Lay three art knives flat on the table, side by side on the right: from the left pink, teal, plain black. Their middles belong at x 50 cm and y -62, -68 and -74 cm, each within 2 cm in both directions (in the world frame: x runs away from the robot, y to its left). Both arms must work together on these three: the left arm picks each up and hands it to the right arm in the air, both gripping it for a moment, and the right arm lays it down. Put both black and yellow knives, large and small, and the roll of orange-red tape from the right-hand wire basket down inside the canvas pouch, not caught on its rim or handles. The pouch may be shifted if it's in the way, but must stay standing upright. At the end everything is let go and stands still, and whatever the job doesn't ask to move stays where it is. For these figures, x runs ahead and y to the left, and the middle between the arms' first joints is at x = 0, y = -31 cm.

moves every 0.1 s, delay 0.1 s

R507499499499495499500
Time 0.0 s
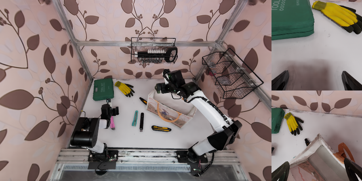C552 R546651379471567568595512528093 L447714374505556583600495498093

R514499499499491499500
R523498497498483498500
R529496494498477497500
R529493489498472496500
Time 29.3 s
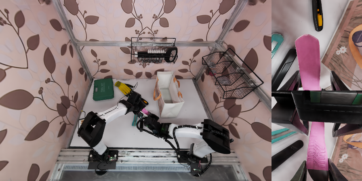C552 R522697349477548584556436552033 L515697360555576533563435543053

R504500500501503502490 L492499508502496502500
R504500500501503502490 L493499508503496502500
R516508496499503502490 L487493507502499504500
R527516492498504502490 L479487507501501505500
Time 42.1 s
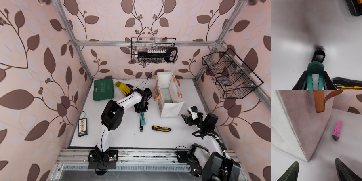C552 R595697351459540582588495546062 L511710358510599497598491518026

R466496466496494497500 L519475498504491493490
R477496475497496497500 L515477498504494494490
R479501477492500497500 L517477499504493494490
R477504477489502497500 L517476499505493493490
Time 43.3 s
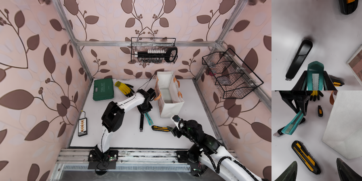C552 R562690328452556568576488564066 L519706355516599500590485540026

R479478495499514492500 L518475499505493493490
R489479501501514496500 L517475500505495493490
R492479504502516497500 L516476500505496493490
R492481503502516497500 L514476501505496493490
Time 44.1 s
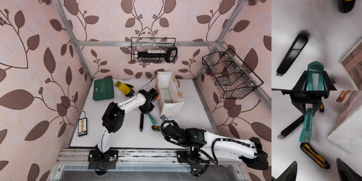C552 R547685322471568567580479556066 L523704354519598502585483551026

R495489506502507500500 L511477501505500494490
R495492508502505500500 L510478501505500495490
R493492507502504500500 L509478502505501495490
R493491507503503501500 L509479501505501495490
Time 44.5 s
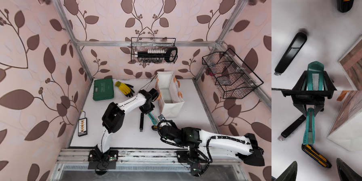C552 R545686323475570567582478553066 L524703354519598503584482552026

R491490507503503501500 L507481501505501496490
R491490507503503501500 L505487501503501497490
R492489507503502502500 L503495502
R494488506503502503500 L500502501
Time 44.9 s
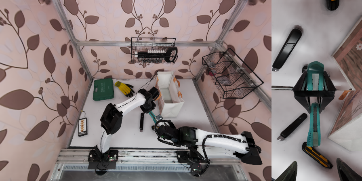C552 R543687323478571567582476552066 L526697354524597507583476550026

R496487506504502503500 L499505500
R497487506504502503500 L499504500
R497488506504502503500 L499505500
R497488506504502503500 L498504500
R498489505503502502500 L499504500
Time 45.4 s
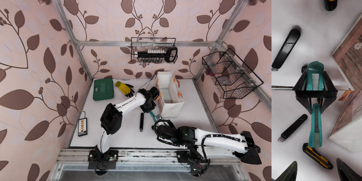C552 R542685324477570568582477552066 L526697354524597507583475550026

R499493503 L499504500
R500497502 L499504500
L499504500
L499504500
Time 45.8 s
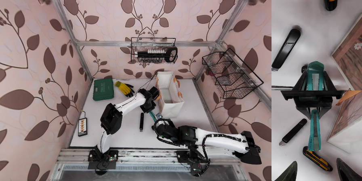C552 R541683325477568570583477550066 L526697354524597507583475550026

L499504500
L499504500
L499504499
L499504499
L499504499
L499503499
L499503499
L500501500
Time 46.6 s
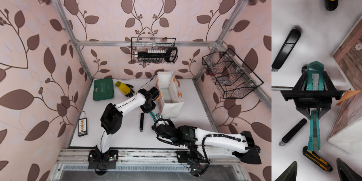C552 R541683325477568570584477550066 L526698354524597507583476550026

hold
hold
hold
hold
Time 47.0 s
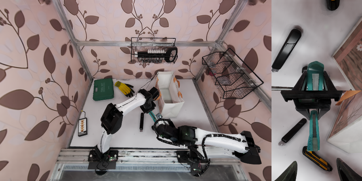C552 R542683325477568570583477550066 L526698354523597507583476550026

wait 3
R494511508
R489520515500498500500
R487523516
R487522515499496501490
R485516514500496503490
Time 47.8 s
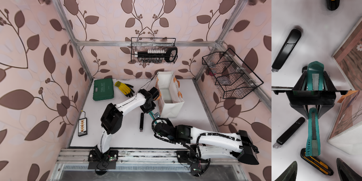C552 R541689329480569569583475549064 L526698354523597507583476550026

R485514514500496503494
R487514511500496502500
R489511508500496502500
R491509507500497502494
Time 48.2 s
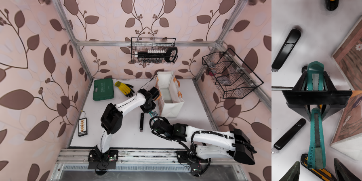C552 R538694333479569569583476550057 L526698354524597507583476550026

R492508506500497502494
R493509506500497502500
R495510506500497501500
R495510506
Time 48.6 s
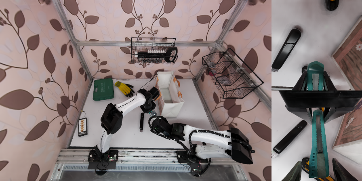C552 R536695335478569569583476550051 L526698354524597507583476550026

R495508504
R496506502
R497504501
R498504500499498501460
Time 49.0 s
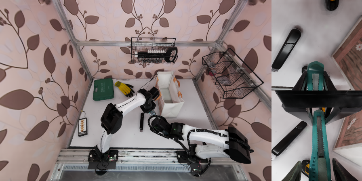C552 R536696336477568569583476551051 L526698354524597507583476550026

R498504500499498501460
R498504499499498501467
R498504499499498501467
R498503498499498500467 L502499501
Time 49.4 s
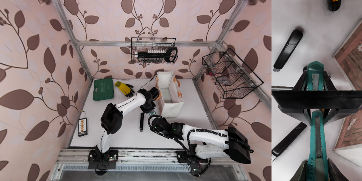C552 R535696337477568569583477551034 L525698354522597507584478550026

R499503498 L502499500
R499502498 L502499500
R499502498
R499502498
R500502498
R500502498
R500502498
R500502498
R500502498
R500502498
R500502499
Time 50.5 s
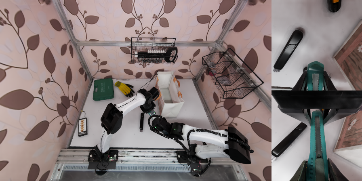C552 R535697337476568569583477551034 L525699354522597507584478550026

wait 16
L501498500501500500526
L501498500501500499526
L500499500500500500523
R502493504503503502490 L496500500
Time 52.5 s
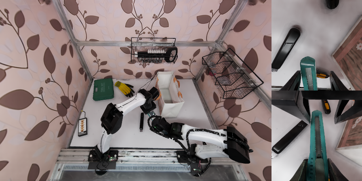C552 R535699335476571566581478555034 L527698354525597506583475549051

R502490506505504503490 L493501501501498503500
R502490507505504503490 L493502500501498504500
R510496499503505503490 L487497501501502505500
R518501491501506503490 L482494502500506506500
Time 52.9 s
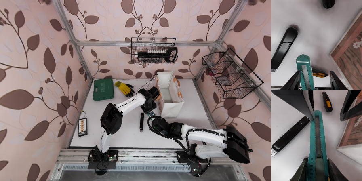C552 R535700335476572565581478555034 L527697354526596507583474549051

R527501480496508504490 L481496500500510507500
R531499473492509503490 L482496499500514508500
R534497469489510503490 L481499498500515508500
R527500477491508501490 L484501499500511507500
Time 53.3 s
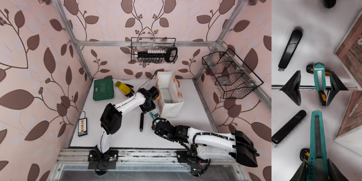C552 R543698329476573564585484550034 L524696353522598504590478538051

R531505475489509499490 L484503499500512507500
R535507473488510498490 L484504499500513507500
R540506468486511499490 L483506498499515508500
R532505475489509499490 L485505499499511507500
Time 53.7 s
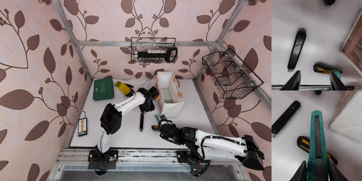C552 R550698323479577560589489545034 L522696352518598502595482527051

R537507481490510498490 L485506499499510507500
R542510485491512497490 L486507499499510507500
R550509485492514498490 L485508498499511507500
R538506489494511498490 L487508499499508506500
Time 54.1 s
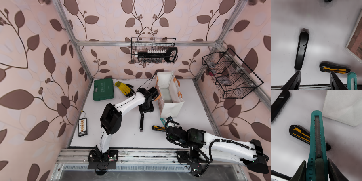C552 R560698317483581556593494537034 L520697351515599501598485516051

R539508495496512496490 L486510498499509507500
R542510500497513495490 L484512496498509508500
R549511503498516495490 L483514495498511508500
R537507501499510496490 L485512495498508507500
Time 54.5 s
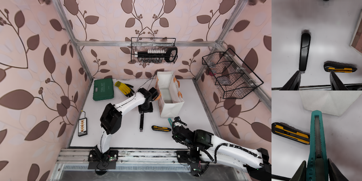C552 R573700317491582556597495523034 L518698351512599501599488507051

R533507504500508496490 L486513495498508507500
R535509508501508494490 L487514496499508507500
R541510513502511495490 L486516496499509507500
R526505510502505496490 L487514497499507506500
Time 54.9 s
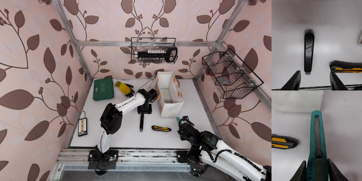C552 R586702320503581558600492506034 L516700350507600499600493498051

R519503516503501497490 L490515499499506504509
R517503522504499498490 L492517500500506504509
R526504530506503499490 L492521500500506504505
R514500524506499500490 L493516501500504503500
